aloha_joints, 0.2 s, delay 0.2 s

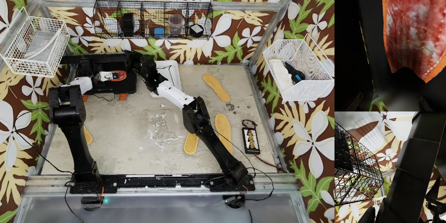R joints 39 158 145 15 -4 114, 577 190 221, 72 69 2, -27 31 -91, 40. L joints 6 125 87 -1 3 92, 587 358 79, 78 3 -63, -63 -2 -78, 70. Camera -147 8 871, 52 -3 -85, -2 -100 2
[0.098, 2.178, 1.527, -0.022, 0.054, 1.604, 0.78, 0.685, 2.761, 2.534, 0.260, -0.068, 1.989, 0.44]

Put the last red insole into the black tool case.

[0.110, 1.972, 1.303, -0.017, 0.066, 1.586, 0.76, 0.685, 2.761, 2.534, 0.260, -0.068, 1.989, 0.40]
